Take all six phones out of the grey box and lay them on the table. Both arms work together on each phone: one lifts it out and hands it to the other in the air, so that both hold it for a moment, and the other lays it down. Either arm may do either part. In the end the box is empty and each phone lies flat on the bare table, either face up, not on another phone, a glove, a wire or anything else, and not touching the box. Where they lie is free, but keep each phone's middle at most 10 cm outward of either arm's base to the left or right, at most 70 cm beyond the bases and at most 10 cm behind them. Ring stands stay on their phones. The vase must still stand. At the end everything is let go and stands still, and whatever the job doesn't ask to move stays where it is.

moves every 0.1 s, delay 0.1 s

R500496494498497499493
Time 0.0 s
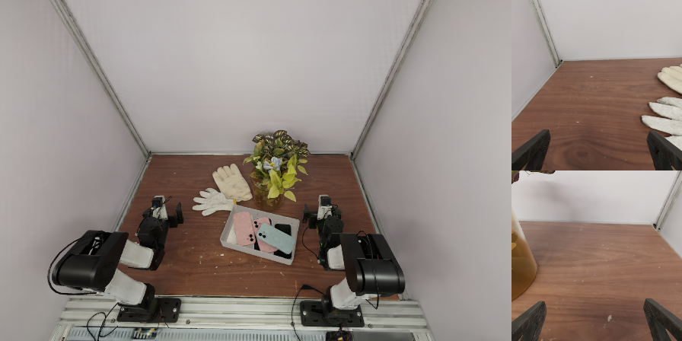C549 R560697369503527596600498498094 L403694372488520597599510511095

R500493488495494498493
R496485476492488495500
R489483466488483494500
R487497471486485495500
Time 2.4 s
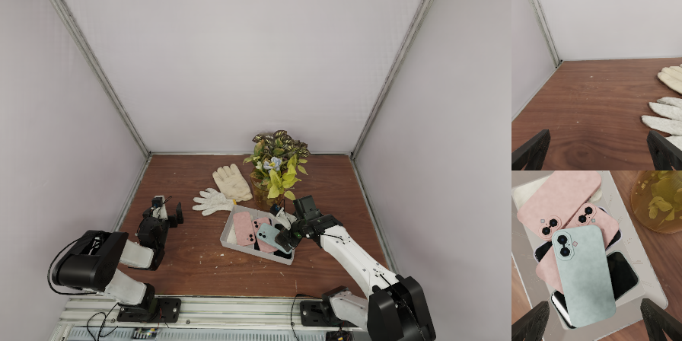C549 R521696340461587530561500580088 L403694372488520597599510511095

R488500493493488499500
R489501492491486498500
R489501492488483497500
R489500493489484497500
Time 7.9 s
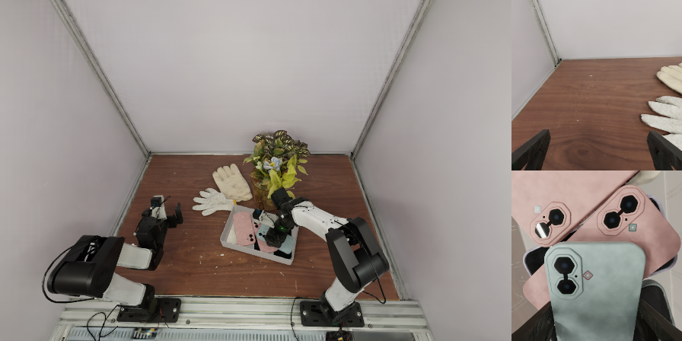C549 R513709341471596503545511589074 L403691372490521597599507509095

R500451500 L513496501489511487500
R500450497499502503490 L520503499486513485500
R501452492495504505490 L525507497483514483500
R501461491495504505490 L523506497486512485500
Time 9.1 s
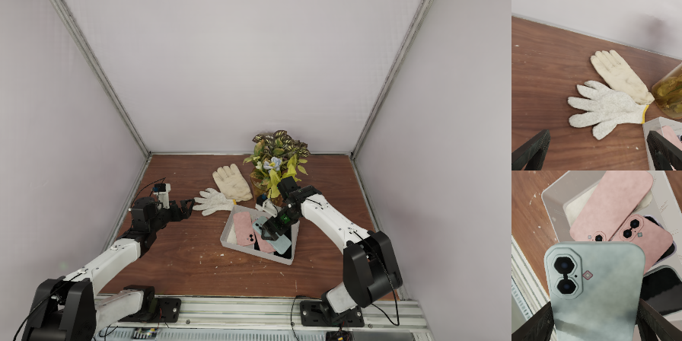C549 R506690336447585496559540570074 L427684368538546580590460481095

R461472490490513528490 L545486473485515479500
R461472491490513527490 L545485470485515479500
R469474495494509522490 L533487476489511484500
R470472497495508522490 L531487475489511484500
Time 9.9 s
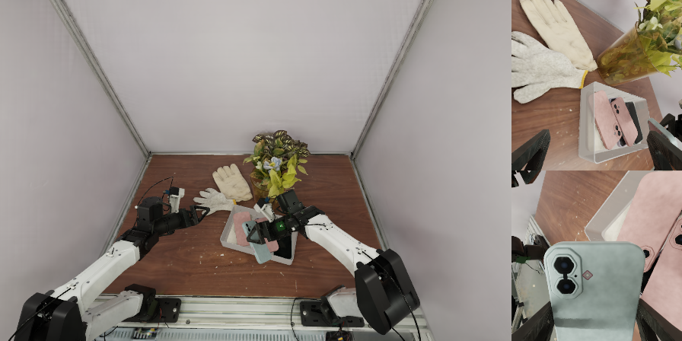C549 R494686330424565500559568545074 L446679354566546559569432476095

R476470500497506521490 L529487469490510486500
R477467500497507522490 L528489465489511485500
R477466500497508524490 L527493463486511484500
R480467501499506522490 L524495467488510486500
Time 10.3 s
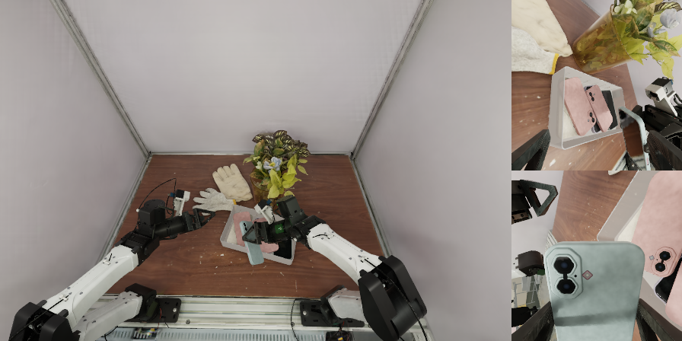C549 R490685328416554505553579530074 L455675344578540547555420476095

R480464502498507524490 L525491466488511485500
R480460504498508525490 L526488465488512483500
R482459503497510527490 L527486463487514480500
R483457503498510527490 L525486465488514480500
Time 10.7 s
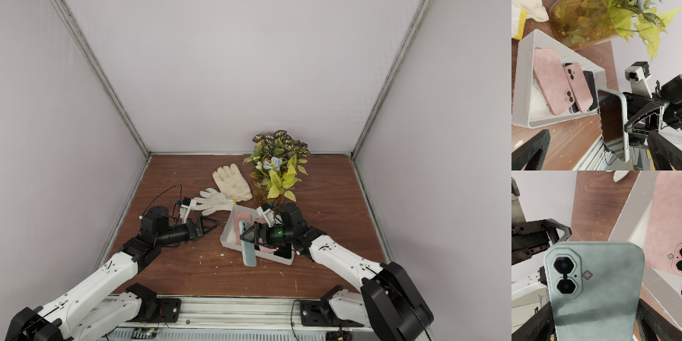C549 R487683327410542511543589516074 L462674333588534533541411482095

R486457506502508523490 L518487475491510484500
R489457509503509523490 L516485478492510484500
R491458510504510522490 L514484481493510485500
R493461508504509521490 L513486481494510485500
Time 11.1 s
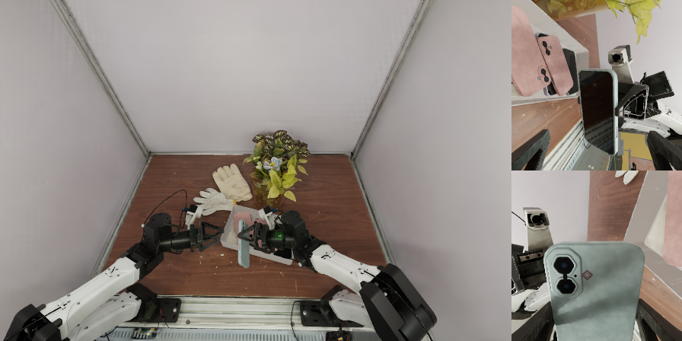C549 R485681327406531516532595505074 L467673327594526523529405489095

R493462508506507517490 L510489486496508489500
R494461509506507518490 L509490487496508489500
R494464508506507517490 L508489488496509488500
R495468506504507517490 L508491487495509488500
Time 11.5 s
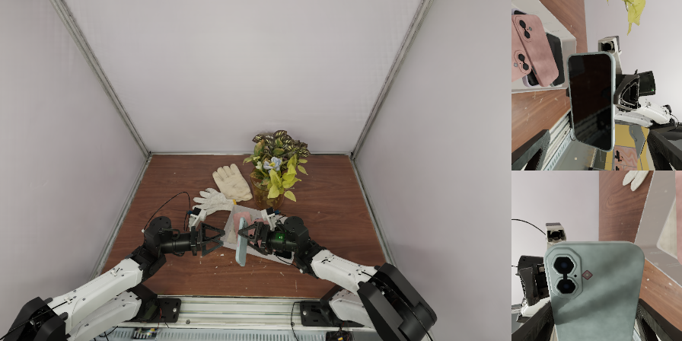C549 R484678328405522523522597499074 L469672324597517516518402494095

R496470506504507517490 L507491487496509488500
R496469507504508517490 L507488486497509488500
R497468507504508517490 L507487486497510487500
R497467507506507515490 L505487489499508490500
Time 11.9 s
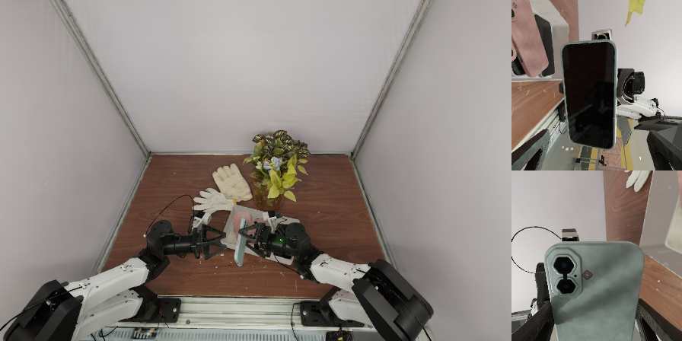C549 R484678327405515529513599491074 L471672321599508508508400502095

R497468507508505513490 L503487491501506493500
R497470506509503511490 L501486493503504495500
R497472504509502509490 L501490494503503497500
R498474503509501508490 L501493494502503498500
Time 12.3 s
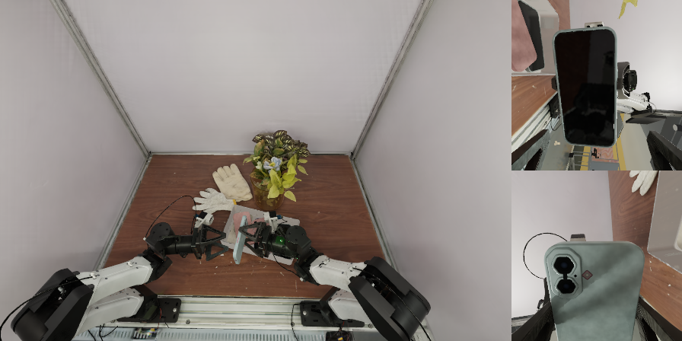C549 R484676329406511532508599490074 L472671320600504505503400503095

R498475502509501507490 L501495495502502498500
R498476502509501507490 L501496496
R498479502508501506490 L500498497
R499482502507500505490
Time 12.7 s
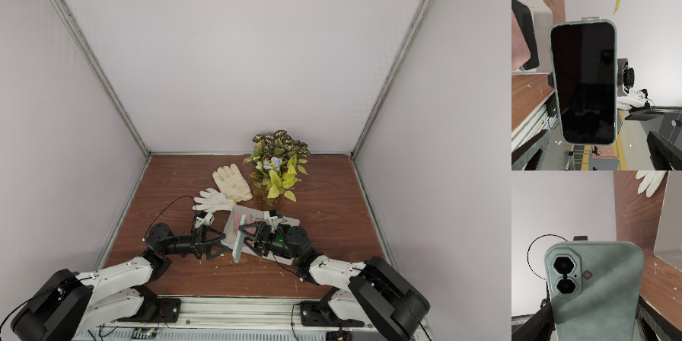C549 R483673329406507533505600494074 L472669319600502503502400501095

R499487502505500504490
R500492501503500502490
R500496501
hold
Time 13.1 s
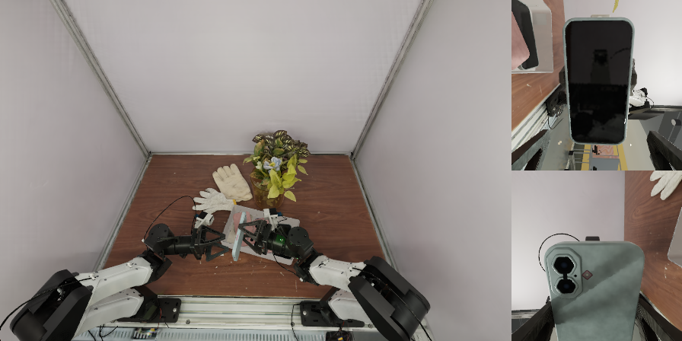C549 R483670329406502533502600498074 L472669319600501503501400501095

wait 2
L501501505
L502501509500501500500
L510501508
L516497505
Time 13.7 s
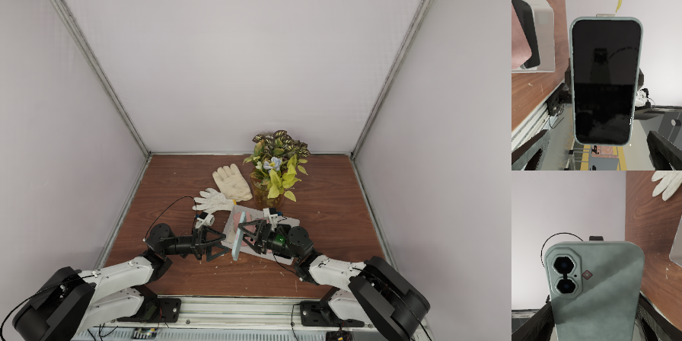C549 R483670329406502533502600499074 L473672319600503502503400504095

L518491503503500498500
L517489505504498498500
L514492508503497499500
L512492509502496499500
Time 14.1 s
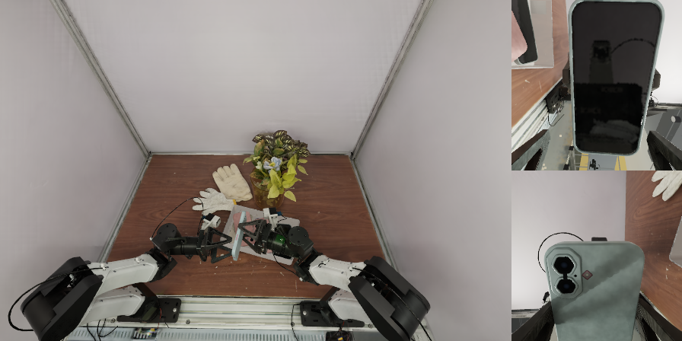C549 R483670329406502533502600499074 L478671317600503498503400502095

L511494509502496499500
L511495508502496499500
L511495508502497499500
L510493509502497499500
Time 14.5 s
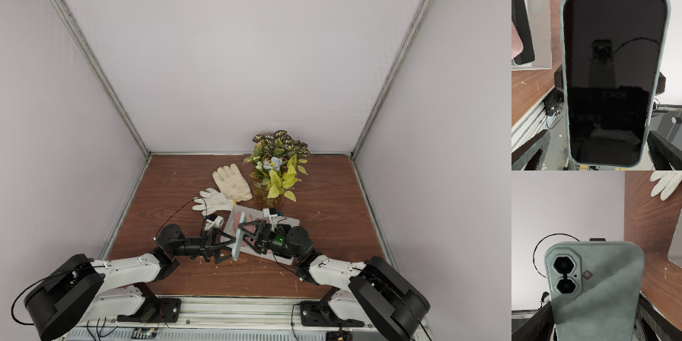C549 R483670329406503533502600498074 L480671316600503499503400503095

L507492509503497499500
L505493509503497499500
L503494508502497499500
L503495508502498499500
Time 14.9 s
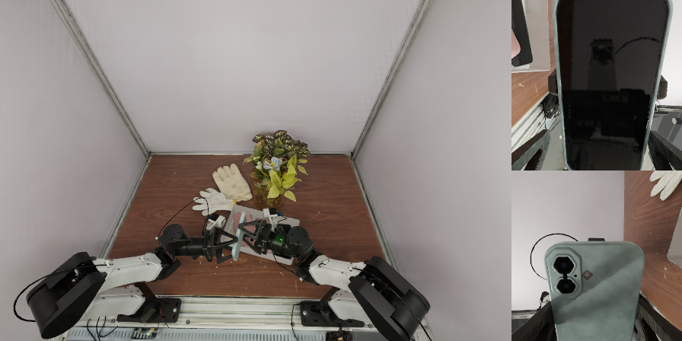C549 R483670329406503533502600498074 L481671317600503500503400502095

L503495507502498499500
L503495507502498499500
L502495506502498499500
L502496504
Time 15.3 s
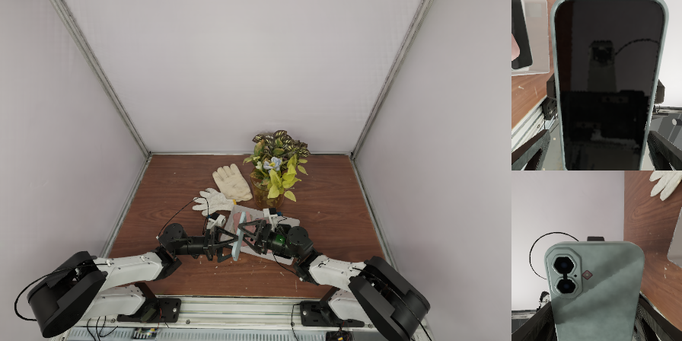C549 R483670329406503533502600498074 L482670318600502501502400502095

L501498502
hold
hold
hold
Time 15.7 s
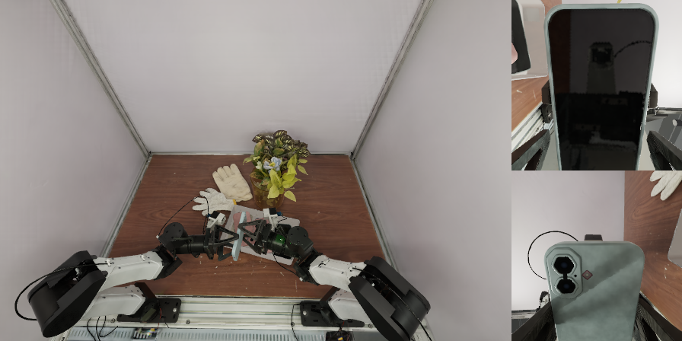C549 R483670329406503533502600498074 L482669319600502502502400501095

L500500500500500500460
L500500500500500500460
L500500500500500500460
L500500500500500500460
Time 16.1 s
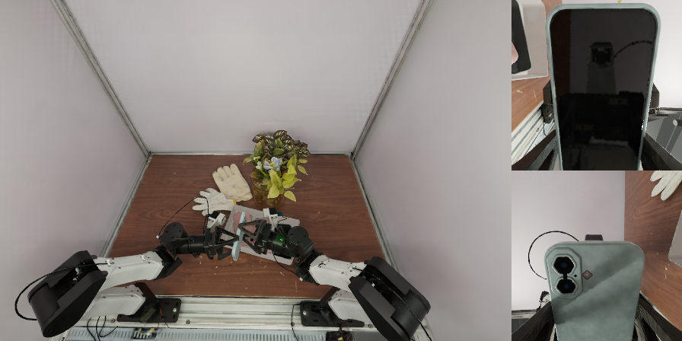C549 R483670329406503533502600498074 L482669319600502502502400501074

L500500500500500500460
L500500500500500500460
hold
hold
R500500500500500500515
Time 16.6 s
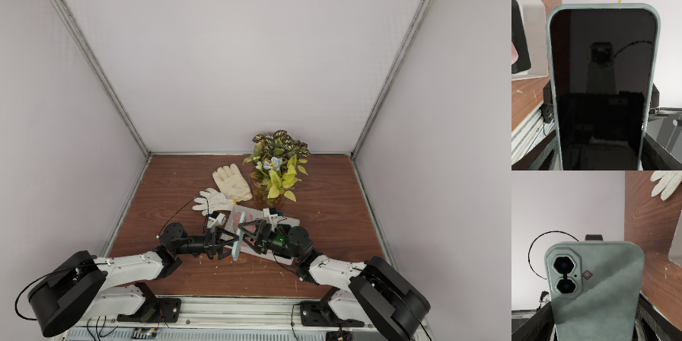C549 R483670329406503533502600498074 L482669319600502502502400501074

R500500500500500500515
R505500498500500500514 L493500500
R510504496 L486498499
R516507494499499495500 L476500500501500503490
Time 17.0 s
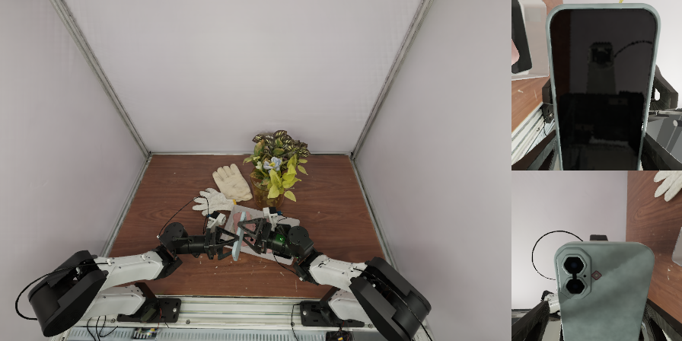C549 R483668329406500534501600500088 L482669319600502502502400500074

R521514492498498491500 L469504500500500508490
R518526491496496482500 L469512501499500516490
R513541490493493474500 L475515499499502522490
R506551492490492468500 L481517501499503525490
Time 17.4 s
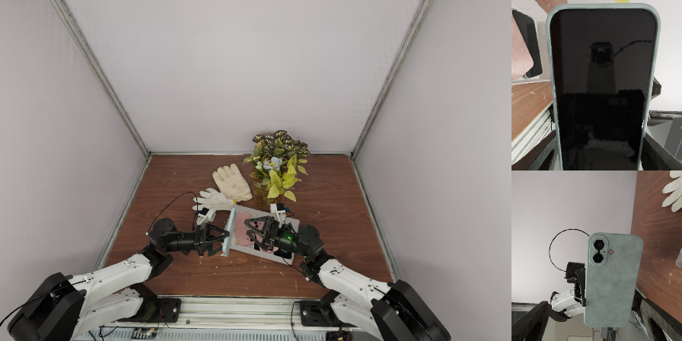C549 R489663329406501534504600508088 L474668322599509507509400498074

R505555493489492467500 L484519503498502527490
R506560493489492466500 L482525502497502528490
R509562493489492465500 L480528503497501529490
R511561493490492465500 L477529505498500529490
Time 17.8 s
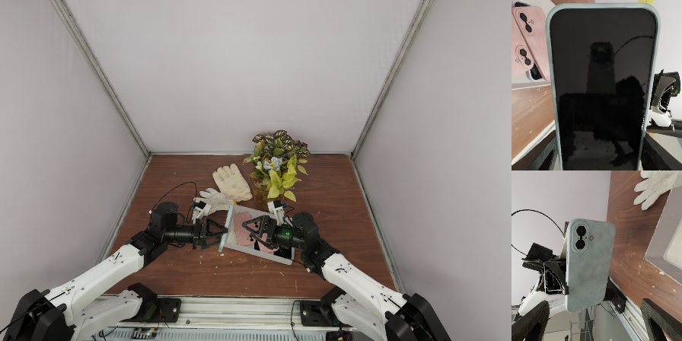C549 R489668329408524529528596508088 L470670326594532508533406496074

R514558493490492466500 L474528504499499529490
R517556494491493466500 L473525499499499528490
R520555495492494466500 L472522496500499528490
R522553495492494466500 L472524490500499528490
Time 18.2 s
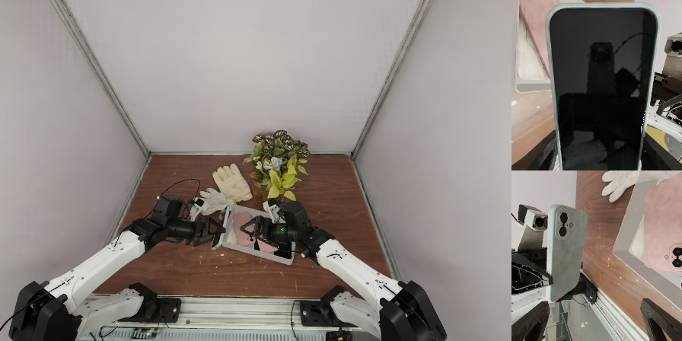C549 R490677331416549522552585510088 L464677329581557510558419496074

R524551494492494466500 L473527486500499528490
R525549494492494466500 L473533479499499527490
R527548494493494466500 L473535475500498527490
R523541490492495473500 L478525481501498519490
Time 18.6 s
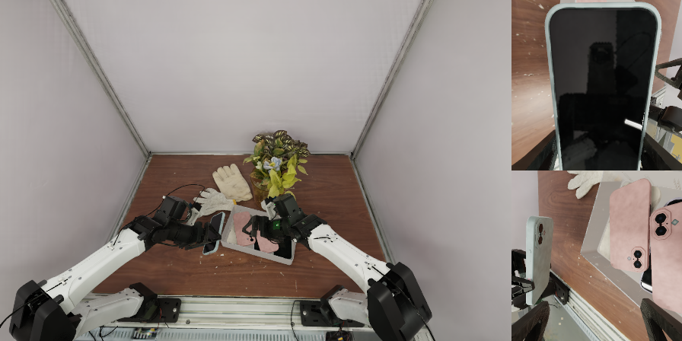C549 R494685334431570519572568512088 L458685327563577512578437495074

R523538488492495474500 L478530478500497519490
R523535488492495474500 L478535478499496519490
R521532489493495477500 L481533478499496518490
R522532490492495474500 L479528477499494520490
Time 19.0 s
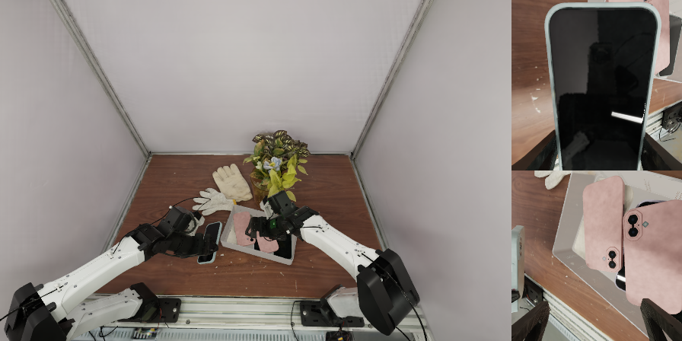C549 R497691336447583516585551516088 L453695319546588514589455491074

R525533490492495471500 L478521478500493522490
R525532491492494468500 L477521477501492524490
R527532490492494467500 L474524477500491526490
R526527486492496473500 L474520485500490521490
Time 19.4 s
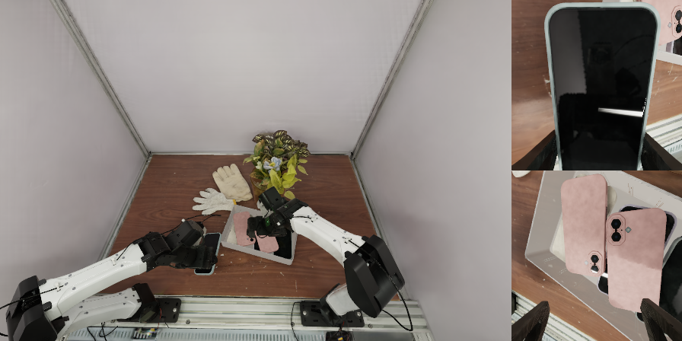C549 R499695338462591514591535520088 L452699313532594516595470489074

R527525485492497474500 L473522488500490522490
R526522484492497475500 L474521491501490521490
R523521485492497475500 L476521490501491521490
R522520484492498479500 L478516493500492517490
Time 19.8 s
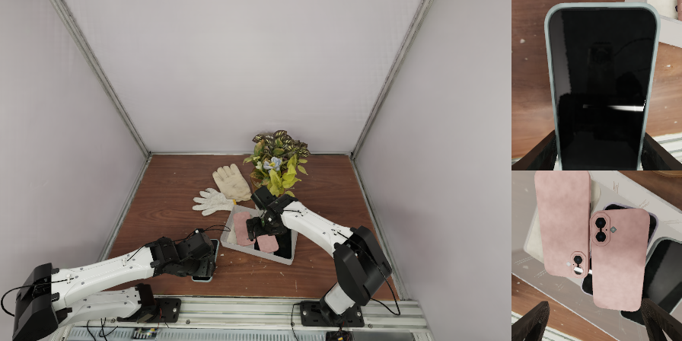C549 R501697339478597513595519524088 L449704310515597519599487491074

R523519483492499482500 L478513496501492513490
R522517483492499484500 L479511497501493511490
R520516484492499485500 L480512496501495511490
R518516484491499486500 L480514495500495511490
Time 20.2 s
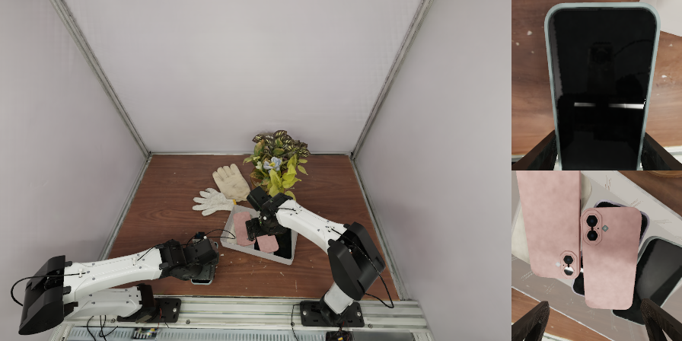C549 R502698339487598513596510526088 L448707309506598520600495494074

R518516484491499486500 L481514495500495511490
R518516484491499486500 L482513496500495510490
R518516483492500487500 L483510497501496509490
R518515482492500488500 L482508498501496508490
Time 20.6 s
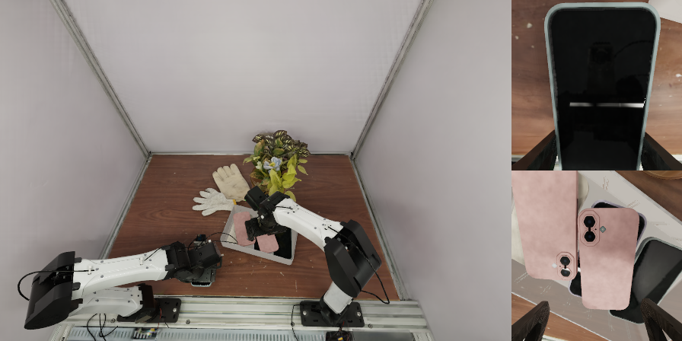C549 R503699340490599513596506527088 L448710308502598520600499495074

R518515482492500489500 L482506498501496507490
R517515483491500489500 L482505498500496507490
R516514484492501491500 L482505497500497507490
R513510487493501493500 L482505497500497507490
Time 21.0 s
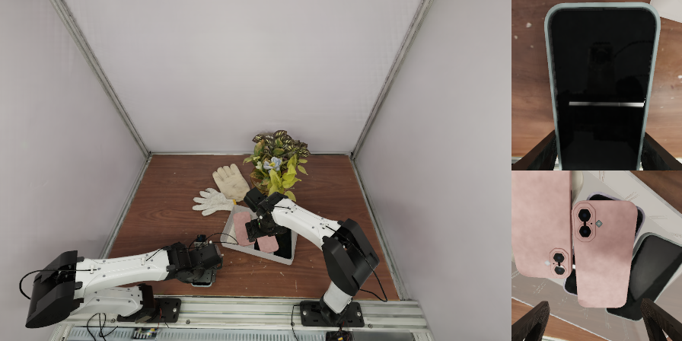C549 R504700338495599510596502527088 L447711308501598521600500496074

R509505490496501496500 L484504498500497506490
R506503493497500497500 L487502498500498505490
R503503496 L492500498500499504490
R501502498 L495500499
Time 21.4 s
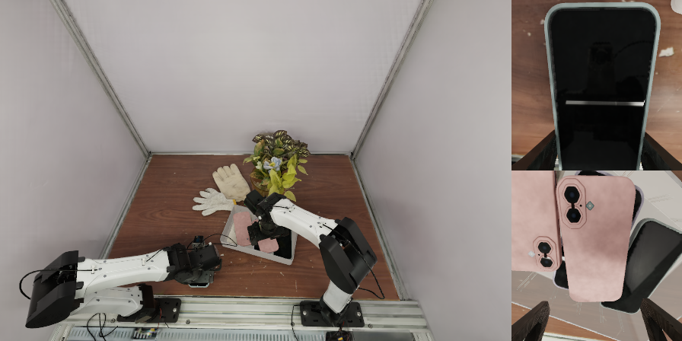C549 R507702336500600505596499527088 L444712308496598521600504498074

L498499499
hold
hold
hold
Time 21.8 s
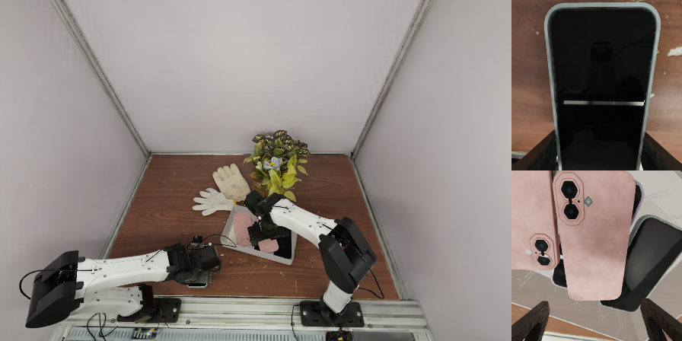C549 R507702335500600505596499527088 L443712308494598521600506499074

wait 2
R499509501502501503500 L501505500
R500516501504501505500 L501510501
R499519502505501507500 L501513501
R495511507507501509500 L502514501
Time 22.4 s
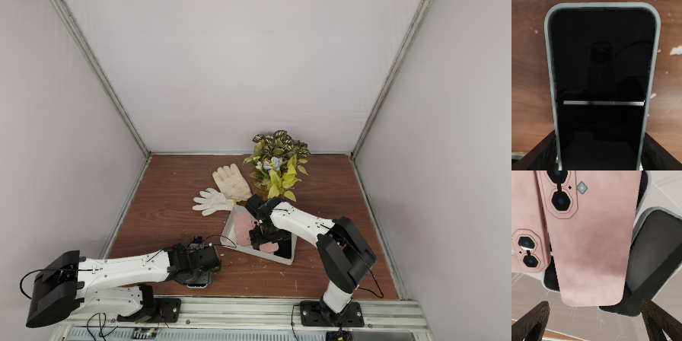C549 R509708333502600503596498527088 L443713307494598521600507499074

R490502512509501511500 L503511502
R491499510507500509500 L504509502
R492500508504500507500 L504508502
R493501507503500505500 L503508501
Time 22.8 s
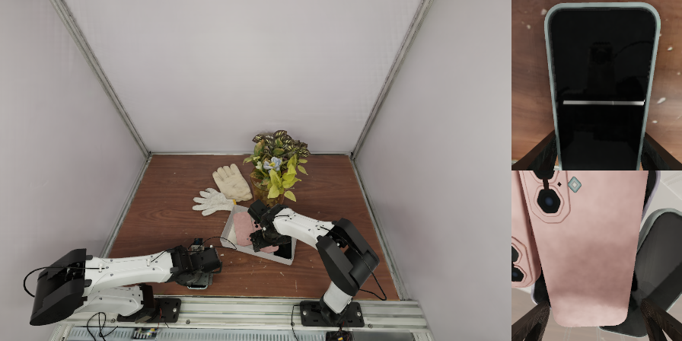C549 R509712334498600509597500526088 L443716307493598521600507499074

R494502506502500505500 L503509501
R495504505501500504500 L502509501
R495503504501499504500 L502507501
R496502503500499503500 L502504501
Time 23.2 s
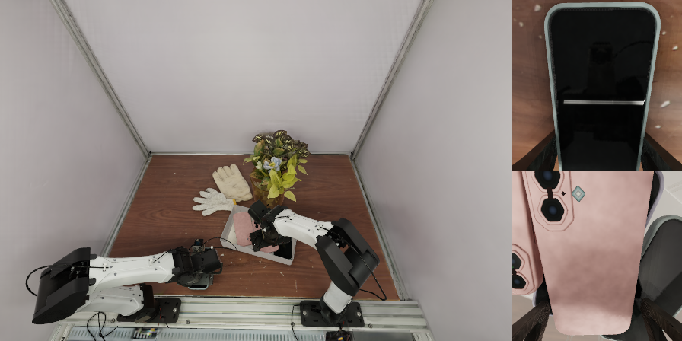C549 R508713335496599511597501526088 L443718307493598521600507498074

R497501502 L503503501
R497501502 L502503501
R498500502 L501502501
R498500501 L500502500
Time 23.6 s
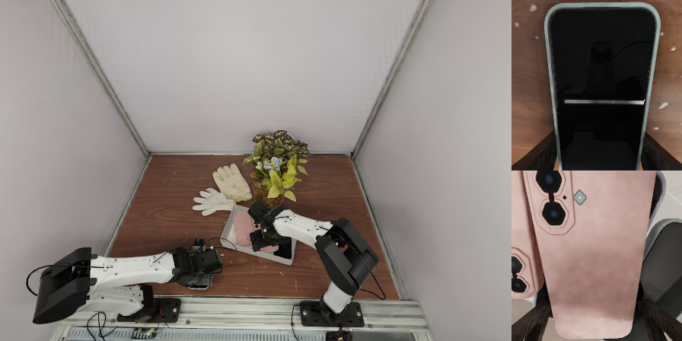C549 R508714335495599511597502526088 L443718308495598521600506499074

R498500501 L500502500
R498500501 L499502500
R499500501 L499502499
L498502499
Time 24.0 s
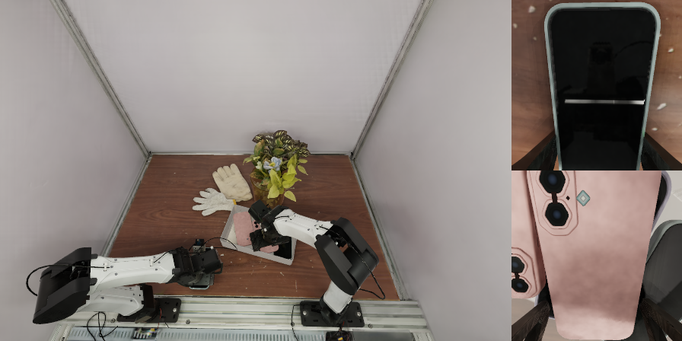C549 R507714335494599510596503527088 L443718308495598521600506499074

L498502499
L498502499
L498502499
L498502499
R500499501500501500460 L498502499499500500514
R500499501500501500460 L498502499499500500514
